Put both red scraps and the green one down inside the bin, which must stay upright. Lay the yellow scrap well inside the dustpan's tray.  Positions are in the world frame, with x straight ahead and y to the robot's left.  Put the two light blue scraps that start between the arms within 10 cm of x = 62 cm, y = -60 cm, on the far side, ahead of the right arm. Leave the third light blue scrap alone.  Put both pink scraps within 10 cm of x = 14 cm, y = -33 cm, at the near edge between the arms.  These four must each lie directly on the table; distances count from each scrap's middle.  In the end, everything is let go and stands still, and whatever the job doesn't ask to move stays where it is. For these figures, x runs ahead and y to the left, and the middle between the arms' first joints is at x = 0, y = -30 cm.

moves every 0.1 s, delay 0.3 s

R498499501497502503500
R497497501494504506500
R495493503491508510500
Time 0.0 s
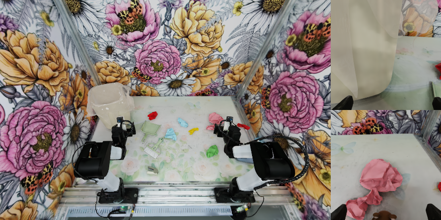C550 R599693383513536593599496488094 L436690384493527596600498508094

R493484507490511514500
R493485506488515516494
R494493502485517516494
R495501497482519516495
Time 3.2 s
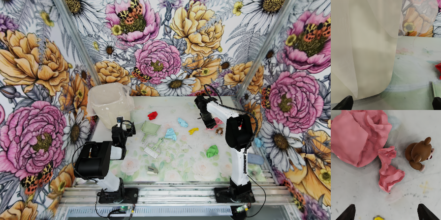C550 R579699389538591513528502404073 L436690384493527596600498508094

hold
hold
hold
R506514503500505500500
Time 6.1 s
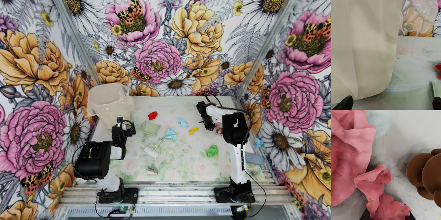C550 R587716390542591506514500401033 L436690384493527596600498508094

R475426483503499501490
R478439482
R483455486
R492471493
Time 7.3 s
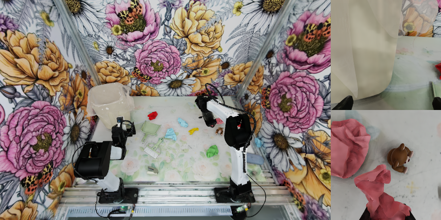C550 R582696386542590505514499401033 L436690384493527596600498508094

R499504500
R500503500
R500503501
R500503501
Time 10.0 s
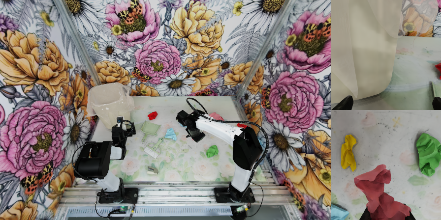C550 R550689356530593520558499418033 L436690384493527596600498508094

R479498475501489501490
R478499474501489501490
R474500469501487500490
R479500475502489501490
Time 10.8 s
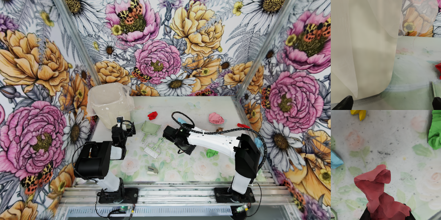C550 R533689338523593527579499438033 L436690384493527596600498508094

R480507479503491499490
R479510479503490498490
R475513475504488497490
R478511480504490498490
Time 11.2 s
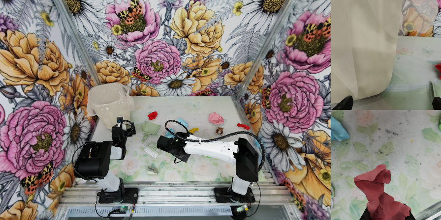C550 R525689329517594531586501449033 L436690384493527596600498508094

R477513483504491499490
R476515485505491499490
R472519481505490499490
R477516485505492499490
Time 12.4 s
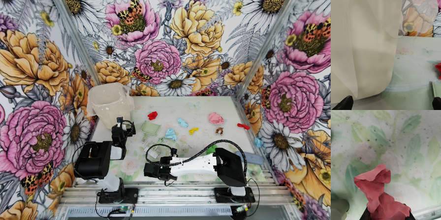C550 R510706313512592537595499470033 L436690384493527596600498508094

R503518503503499498490
R504517502503499498490
R504517502503499498490
R505516502503499498490
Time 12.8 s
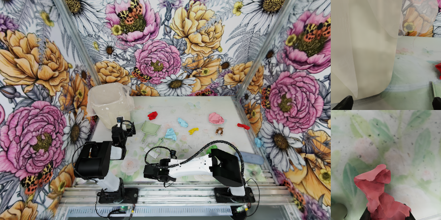C550 R509710313511592538596501471033 L436690384493527596600498508094

R504514502503499497490
R504511502503500497534
R504509502502500497534
R504507502502500498529
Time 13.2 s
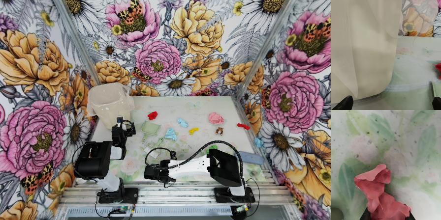C550 R508713313510592538596501471033 L436690384493527596600498508094

R504506502502499498500
R504506502502499498500
R505506502502500498500
R505505501502500498500
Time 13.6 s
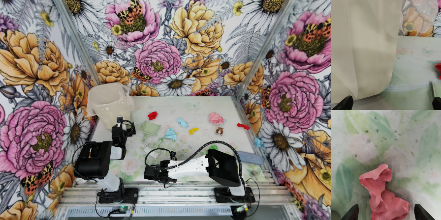C550 R508714313511592538596501471065 L436690384493527596600498508094

R503502501
hold
hold
hold
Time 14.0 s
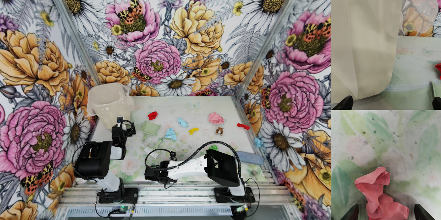C550 R510715314512591540596500471065 L436690384493527596600498508094

hold
R500493500
R500485500
R501469500
R500452500
R503437511500503502500
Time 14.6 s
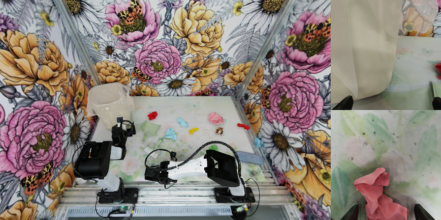C550 R510715314513591540596499471065 L436690384493527596600498508094

R510428522499506503500
R519442532499510502500
R528459539498512500500
R530474538497512499500
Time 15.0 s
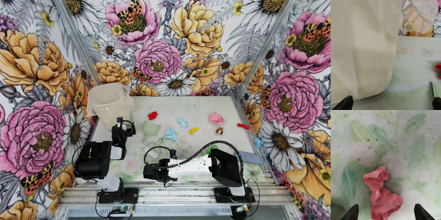C550 R509703315513591540595500470065 L436690384493527596600498508094

R520481525497507500500
R516481525498506502500
R515480528498507503500
R517479535499509504500
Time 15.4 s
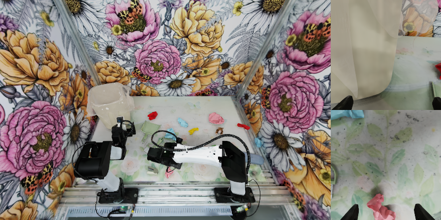C550 R518696329521591537589498455065 L436690384493527596600498508094

R513479529499507505500
R513483528499507504496
R514486529499507504500
R515487535499509504500
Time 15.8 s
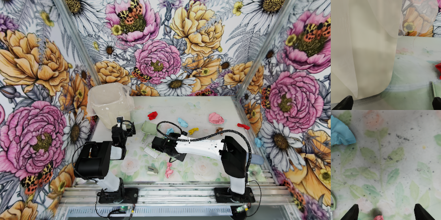C550 R524695339525591534584498445065 L436690384493527596600498508094

R513490529499508503500
R513495529498508502500
R513501529498508501500
R516504534498509501500
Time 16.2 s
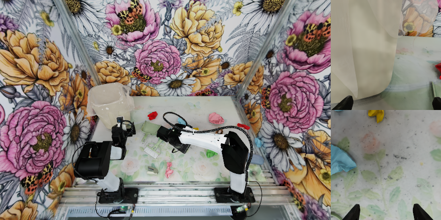C550 R530692349526591532577500436062 L436690384493527596600498508094

R514502528498507501500
R513502530499507502500
R511502532499507502500
R512504536500508502500
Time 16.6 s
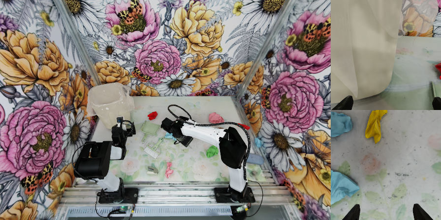C550 R536695358531591528570499428062 L436690384493527596600498508094

R512504530500507502500
R512503526500506501500
R507501523500505501500
R505500523501504502500
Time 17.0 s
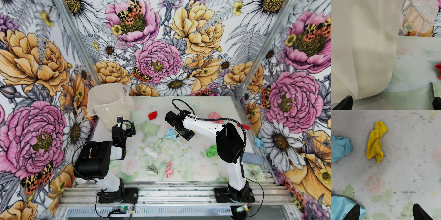C550 R540697368534591525562498422062 L436690384493527596600498508094

R507500519500504501500
R508499516500504501500
R505498515501503501500
R505498512
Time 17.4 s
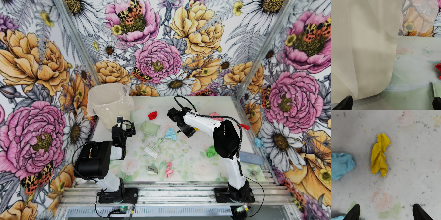C550 R543699373535591523558499418062 L436690384493527596600498508094

R505498511500502500500
R505498513
R505497514501503500500
R505497510
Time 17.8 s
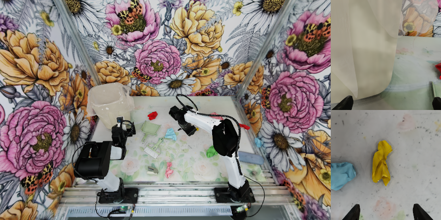C550 R544700376535591522555499417062 L436690384493527596600498508094

R504496507
R503495504
R502495504
R502495504
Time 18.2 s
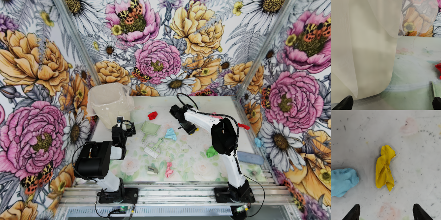C550 R545701379536591522554499416062 L436690384493527596600498508094

R502495504
R502496504
R502498502
hold
hold
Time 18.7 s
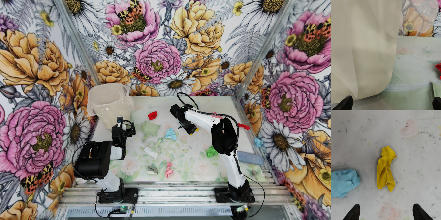C550 R545700380536591522553500415062 L436690384493527596600498508094

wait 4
R504513504500501501500
R509527507
R510528507
R511535507499501500500
R509535509
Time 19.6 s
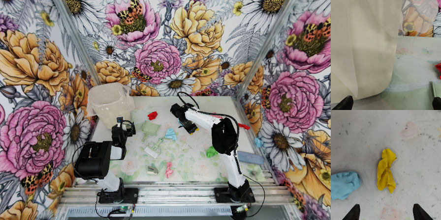C550 R546701381536591522552500415062 L436690384493527596600498508094

R507532508
R506528506
R503520506
R501515504
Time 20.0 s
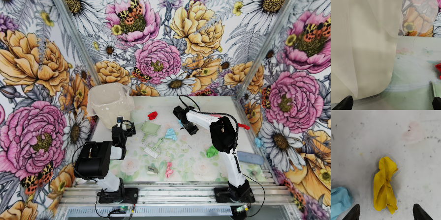C550 R551711382537591520551498414062 L436690384493527596600498508094

R500510502501500501484
R501508500500500501484
R501507499500500501491
R501505499
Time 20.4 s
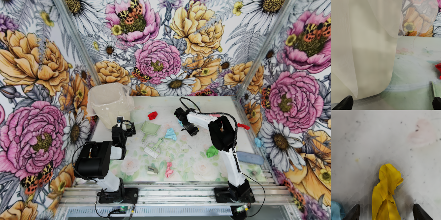C550 R552715384537591521551500414055 L436690384493527596600498508094

R501505498
R501505497
R501504497499500500460
R501504497499500500460
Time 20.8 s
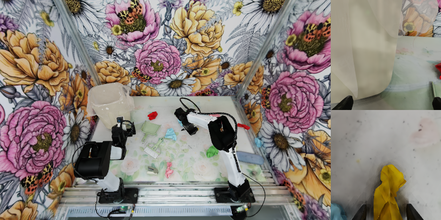C550 R552716384536591522551500414046 L436690384493527596600498508094

R500503497499500501475
R500503497499500501478
R500503497499500501478
R500503497499500501478
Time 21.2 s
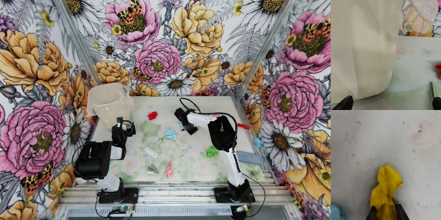C550 R552716384537590522551500414022 L436690384493527596600498508094

R500494497
R500485496
R498466497
R496447497
R482433500
R471428500
R478447495
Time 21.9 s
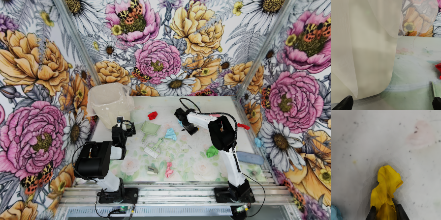C550 R553713384538590520551497414022 L436690384493527596600498508094

R488473488497501500490
R500498483493502497490
R502501488495502498490
R499498494
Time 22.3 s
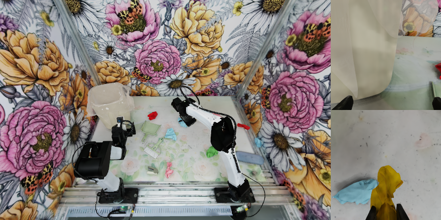C550 R545695387534590526553504415022 L436690384493527596600498508094

R497495497
R497495498
R497496499
R498498500
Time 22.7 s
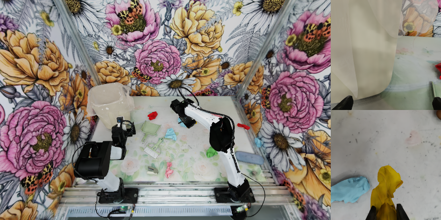C550 R546696384538590521551498414022 L436690384493527596600498508094

R498498500
R499498501
hold
hold
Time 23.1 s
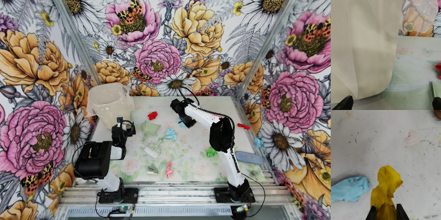C550 R546695384537591521550499414022 L436690384493527596600498508094

R494498500498495501490
R488496501497490502490
R480495501495483503490
R474496500493477503490
R471499499492473503490
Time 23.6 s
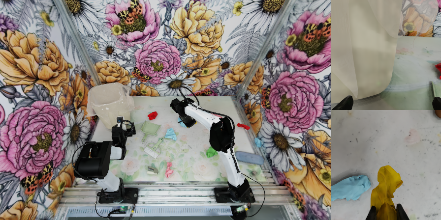C550 R545694385535591521552500414022 L436690384493527596600498508094

R470501499491471502490
R470502499492470502490
R469502500493470502490
R469502499494469502490
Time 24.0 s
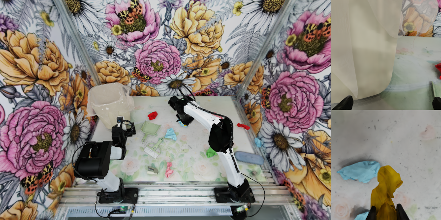C550 R537691386526594524569500427022 L436690384493527596600498508094

R468501500495469503490
R468502500496469503490
R467502501496469503490
R466503501498469503490
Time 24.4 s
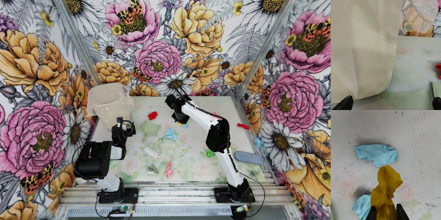C550 R528689386516596525586499448022 L436690384493527596600498508094

R466503502499468503490
R466503501500468503490
R464502504501468504490
R463502505503469505490
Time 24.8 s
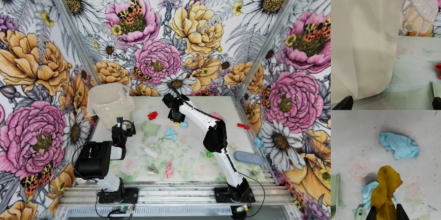C550 R520688385506597524596500473022 L436690384493527596600498508094

R463503505503469505490
R462504504504469505490
R460504506506468505490
R461505506507468505490
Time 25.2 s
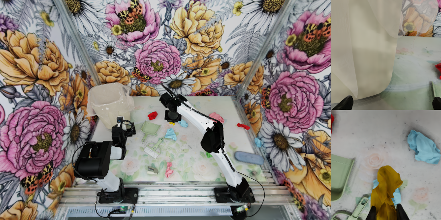C550 R512688385496597525600504500022 L436690384493527596600498508094

R460505506508469506490
R459505507509469506490
R459505508510469507490
R458506508511469507490
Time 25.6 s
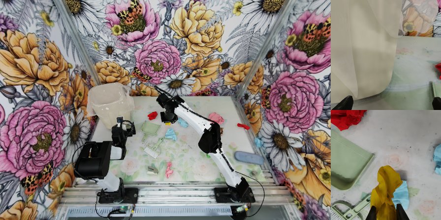C550 R504689385487596525596506528022 L436690384493527596600498508094

R457506508512469507490
R457509508513470507490
R457512507513470506490
R457519506513470506490
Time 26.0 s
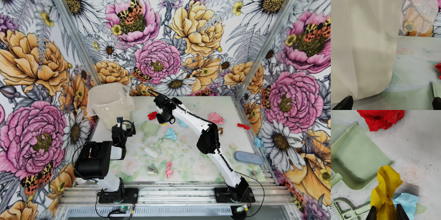C550 R495690387476593527585507553022 L436690384493527596600498508094

R457524506514470506490
R464534506511476505490
R471537506509481505490
R476535507507487504490
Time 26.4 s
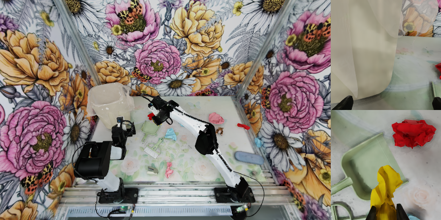C550 R486694387466590528568503573022 L436690384493527596600498508094

R479530506506490505490
R480521506506492505490
R483518504505493505490
R485515504504494505490
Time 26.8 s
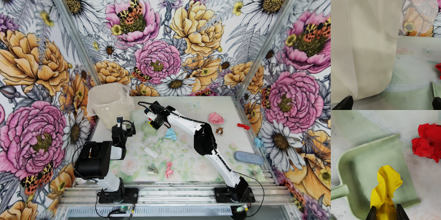C550 R482705388463589526558500581022 L436690384493527596600498508094

R487516503503495504490
R488516502502496504490
R489516502502496503490
R490517501501496503490
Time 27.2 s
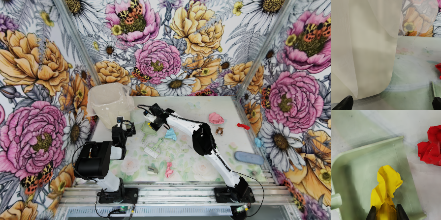C550 R481709388461588527556499583022 L436690384493527596600498508094

R490517501501496503490
R490514501501497503490
R491511501502497503525
R491508500502497503525
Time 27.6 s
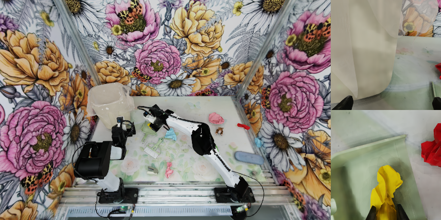C550 R480712388461588527556499583022 L436690384493527596600498508094

R491507501502497503521
R491505501502497504500
R491504501502497504500
R492504500502497503500
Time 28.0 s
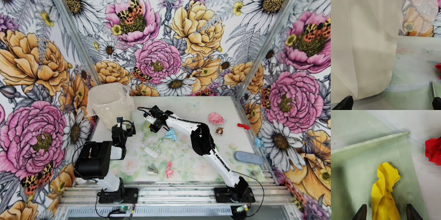C550 R480714388462589526555499583046 L436690384493527596600498508094

R493500500501498502500
R494499501
R497500501
R499499502
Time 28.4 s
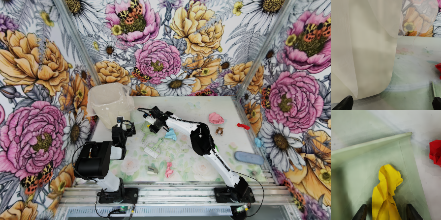C550 R479715388459587527554499584046 L436690384493527596600498508094

R499497502
R500497502
R500497502
R501498501
